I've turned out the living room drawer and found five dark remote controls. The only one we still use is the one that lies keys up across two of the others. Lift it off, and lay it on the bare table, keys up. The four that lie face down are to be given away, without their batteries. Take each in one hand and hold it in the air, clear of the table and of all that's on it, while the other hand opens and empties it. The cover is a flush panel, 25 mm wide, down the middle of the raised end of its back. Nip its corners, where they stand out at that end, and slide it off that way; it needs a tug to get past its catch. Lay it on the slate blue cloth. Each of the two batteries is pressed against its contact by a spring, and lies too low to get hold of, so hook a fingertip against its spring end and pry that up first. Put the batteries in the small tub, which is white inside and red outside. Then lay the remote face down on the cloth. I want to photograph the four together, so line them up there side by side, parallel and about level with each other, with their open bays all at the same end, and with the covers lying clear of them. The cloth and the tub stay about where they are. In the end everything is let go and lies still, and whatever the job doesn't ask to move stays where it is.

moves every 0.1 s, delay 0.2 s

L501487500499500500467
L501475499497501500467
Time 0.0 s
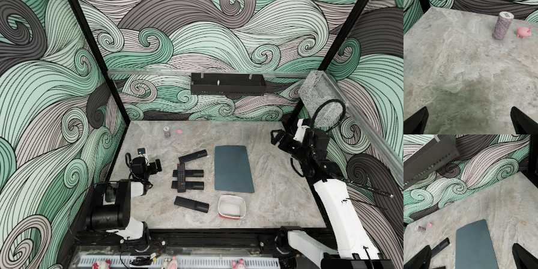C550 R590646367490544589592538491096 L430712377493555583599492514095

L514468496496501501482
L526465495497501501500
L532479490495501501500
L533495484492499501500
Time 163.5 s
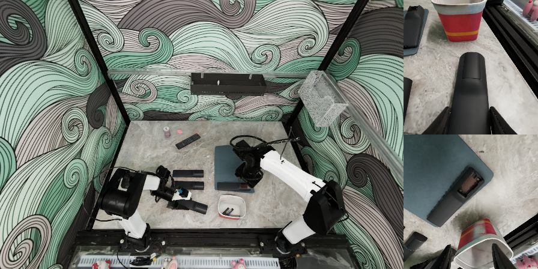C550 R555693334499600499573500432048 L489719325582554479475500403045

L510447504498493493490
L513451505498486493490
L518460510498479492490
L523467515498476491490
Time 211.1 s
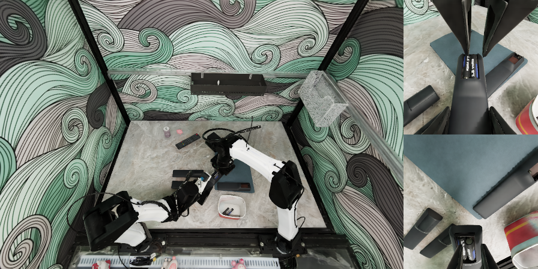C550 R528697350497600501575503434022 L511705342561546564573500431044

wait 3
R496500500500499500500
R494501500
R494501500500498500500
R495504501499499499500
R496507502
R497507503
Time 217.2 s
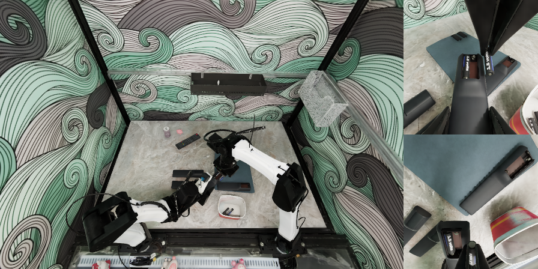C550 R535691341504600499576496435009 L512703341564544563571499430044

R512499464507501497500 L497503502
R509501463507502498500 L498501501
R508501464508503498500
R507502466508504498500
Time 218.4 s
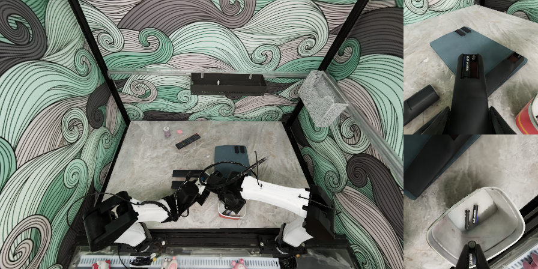C550 R538703312513599509576496435009 L511705341561546564572500431044

R505521504503502501500
R506516503503501501500
R506513503503501501500
R507511502
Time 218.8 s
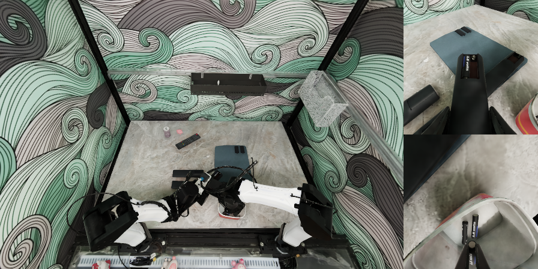C550 R540712312512599510576497435009 L511705341561546564572500431044

R507509502
R507507502
R507506502
R509506502
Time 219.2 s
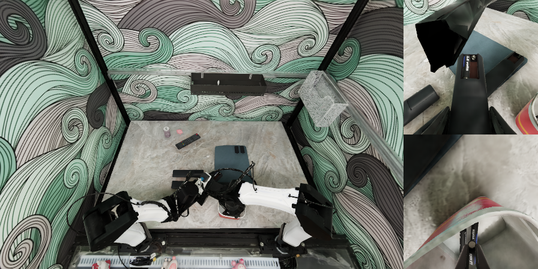C550 R540716312511599510576498435009 L511705341561546564572500431044

R509505502
R508502502
R506500502
R506499502
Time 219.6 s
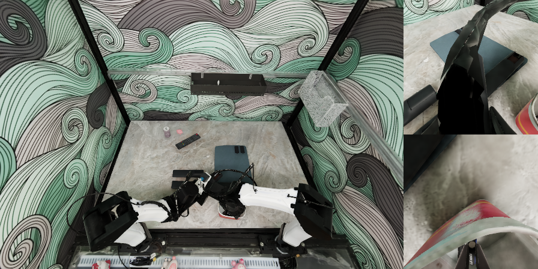C550 R541718312511599511576499435009 L511705341561546564572500431044

R507499501
R507499501
R507499501
R507499500
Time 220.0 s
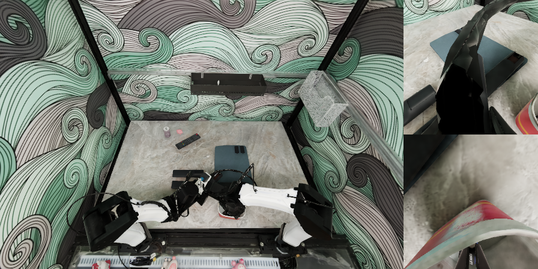C550 R541718312510599511576499435009 L511705341561546564572500431044

R506499500
R505499500
R503499500
R503499499
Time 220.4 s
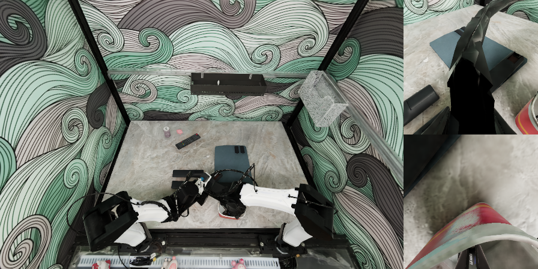C550 R542718312511599512576500434009 L511705341561546564572500431044

R502499498
R501499498
hold
hold
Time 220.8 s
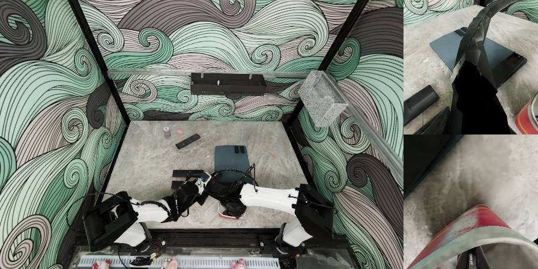C550 R542718313512599512575499434009 L511705341561546564572500431044

hold
hold
hold
R498500500
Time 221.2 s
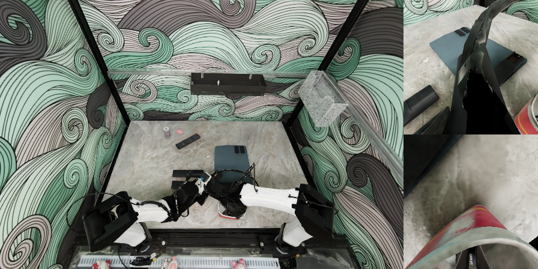C550 R543718312513598512575498434009 L511705341561546564572500431044

R497500500
R497500500
R497500500500500501514
R498500500500501501509
R498500501500501501505
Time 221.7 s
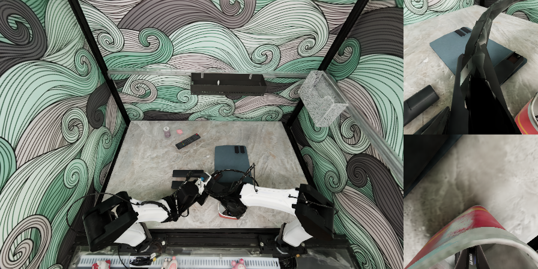C550 R543718312513598512575498434013 L511705341561546564572500431044

R498500501
R497500500
R497500500
R498500500
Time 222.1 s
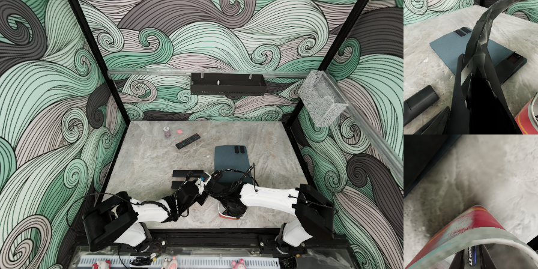C550 R543718312512599512575498434019 L511705341561546564572500431044

R498500501
R498500501
R498500500
R498500500
hold
R498486500500500500492
R497473499500500500492
R496453499501499503495
R499440498502499506500
R500447508503498509500
R499460519503498510500
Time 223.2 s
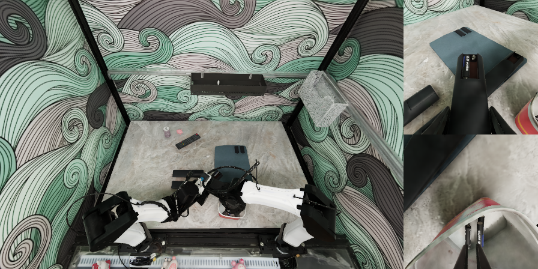C550 R539707314507599514575505434011 L511705341561546564572500431044

R498476527503497509500
R492485533504496510500
R485487537506495513500
R480486542507494516500
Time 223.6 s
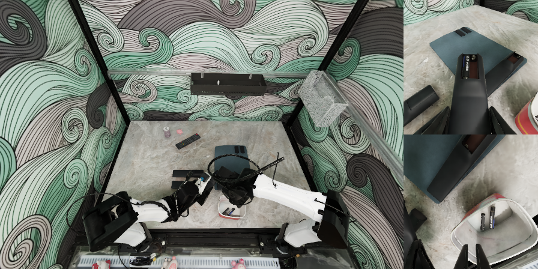C550 R539697321496598518573515433011 L511705341561546564572500431044

R475488545508494518500
R473490545508493518500
R472493541508493516500
R474493534508493514500
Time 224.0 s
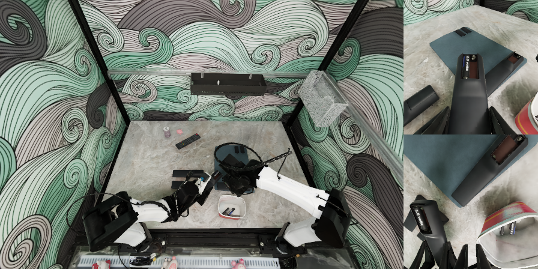C550 R535694333482596523570528434011 L511705341561546564572500431044

R474495526508494513500
R475498521507495512500
R477502517507496510500
R481505515505497508500
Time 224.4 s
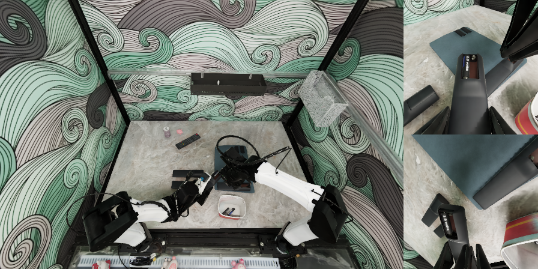C550 R530694340471592526568539438011 L511705341561546564572500431044

R485507512505497506500
R486506511504497506500
R488506510504498506500
R488505510504498506500
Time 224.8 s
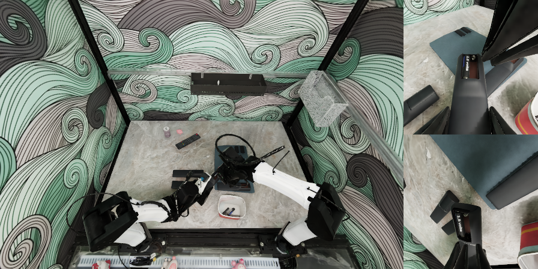C550 R526696343466590528567544440011 L511705341561546564572500431044

R489505510504498505500
R491503509504498504500
R493502508503498504500
R495502506503499503500
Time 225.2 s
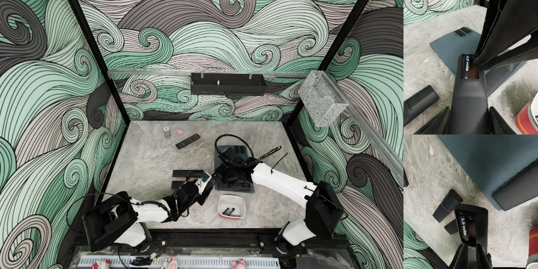C550 R524698344463588529566547441011 L511705341561546564572500431044

R496502506503499502500
R497502505503499502500
R496501505503499502500
R497501504
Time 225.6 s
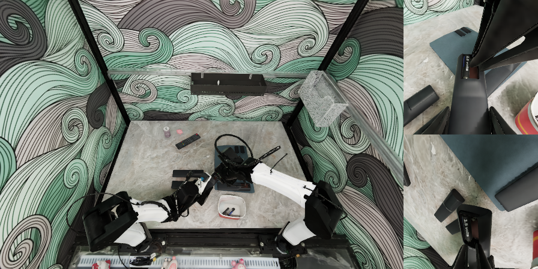C550 R524698344462587530565548441011 L511705341561546564572500431044

R498499504
R499500502
hold
hold
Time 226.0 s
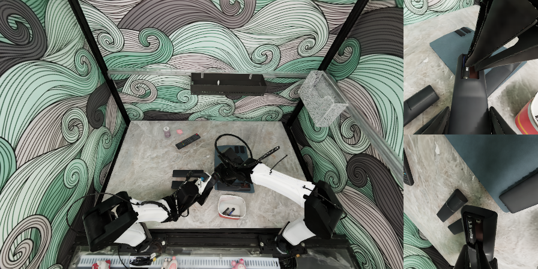C550 R523698345460586531564551443011 L511705341561546564572500431044

hold
hold
R499502499500496498500
R498505499501493496500
R496508500500494496500
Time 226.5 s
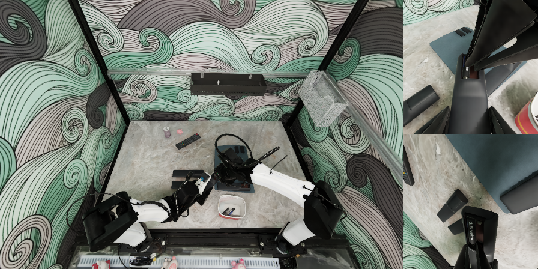C550 R523698345460586531565551443011 L511705341561546564572500431044

R495506501500496497500
R494503501499497498500
R495502501
R495503502499499498500
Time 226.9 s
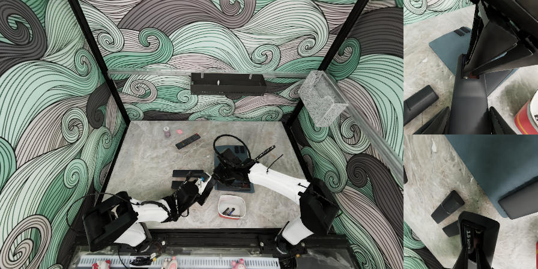C550 R523702346462588529569548446011 L511705341561547564572500431044

R496503501
R496504501498500498500 L502498501
R498504502 L503497500
R498503502 L503496500
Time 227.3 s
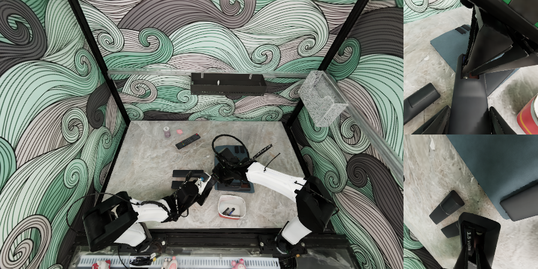C550 R522703346462588528570547446011 L510706341560548564573501431044

R499503500 L504496500
R500503499 L504496500
R500503499 L503496500
R500503499 L503496501
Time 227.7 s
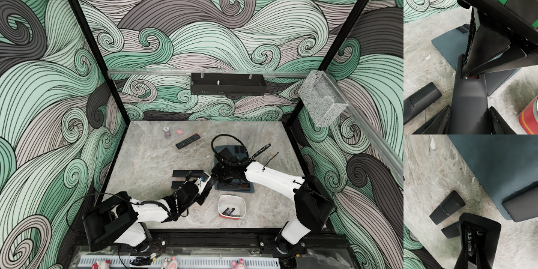C550 R521703347462588528570547446011 L510706342559548565573501432044

R500503499 L503496501
R502502499 L503496501
R502501499 L502496501
R502501499 L502496501
R502501498 L502496501
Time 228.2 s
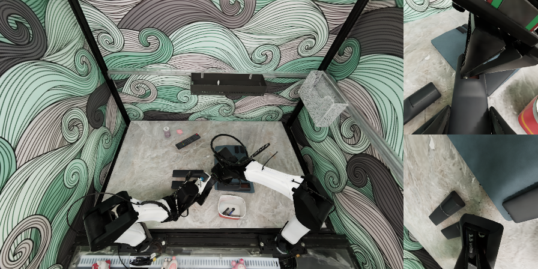C550 R521703347462589527570546446011 L510706342560548564573501432044

R501502498 L502496500
R501502498 L502496500
R501502498 L502497500
R501502498 L502497500
R501502498 L502497500
R501502498 L501497500
R501501499499500499495 L501497500
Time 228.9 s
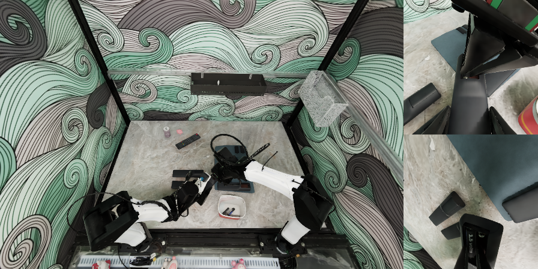C550 R521703347463589528570546446011 L510706342560548565573501432044

R501501498499500499495 L501497500
R501501499499500499495 L501497501
R501502499499500499495 L501497501
R501502499500500499495 L501497501
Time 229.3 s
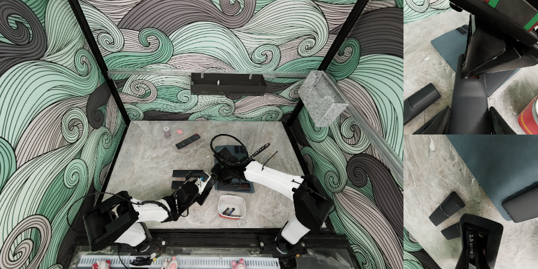C550 R521703347463589528570546446009 L510706342560547564573501432044

R501502499500499500506 L501497501
R501502499 L501497501
R501502499 L501497501
L501497501
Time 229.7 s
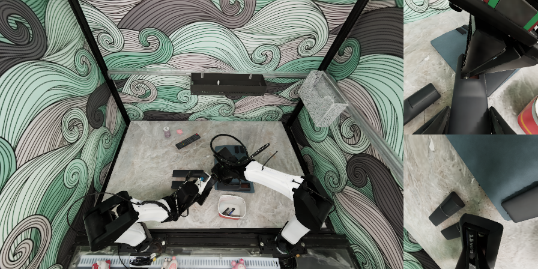C550 R521703347464589528570546446009 L510706342560547564573501432044

L501497501
R500502499 L501497501
R501502499 L501497501
L501497501
L501497501
L501496501
L501496501
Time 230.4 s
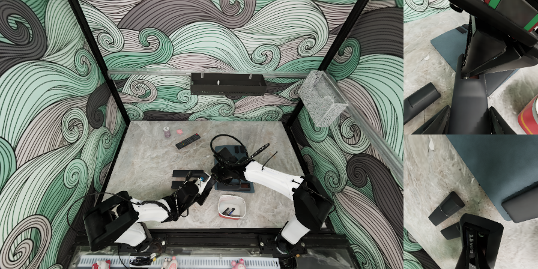C550 R521703347463589528570546446009 L510706342560548564573501432044

L501496501
L501496501
R502497499498500501500 L501496501
R503493499496500502500 L501496501
R505489498496500503500 L501496501
R505485497496500503500 L501496501
R506480498497500503500 L501496501
R506475498498501503500 L501497501
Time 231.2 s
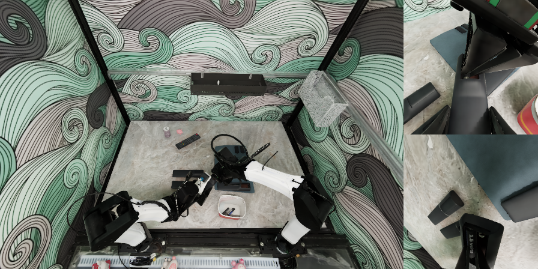C550 R521703347462589525571546446009 L510706341561548564572500431044

R505471497499501503500 L499498502
R504469495 L498500502
R502468494 L496503502
R502467492 L495507502499498503490
